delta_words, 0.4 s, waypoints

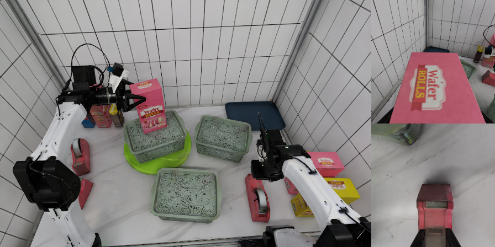R 273 704 344, 0 97 24, 100 1 -4, 22. L -179 460 552, 90 24 36, 38 -3 -93, 73. Camera 818, -2 75 66, 100 2 0

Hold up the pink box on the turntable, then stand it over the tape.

R left 5 up 9 away 2 tipaway 0 close 7 L up 9 tipaway 0 close 20
